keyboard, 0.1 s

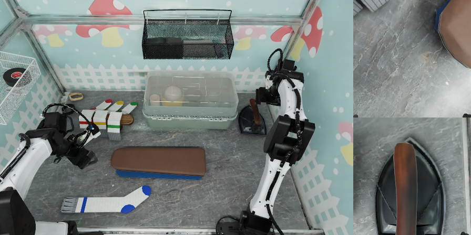R 407 708 636, 3 92 39, 100 0 -8, 66. L -334 747 387, 23 93 29, 76 1 -65, 83. Camera 871, 1 79 61, 100 -2 0

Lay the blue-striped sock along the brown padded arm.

R> x1 L> a5 f3 s12 k1 e4 j1
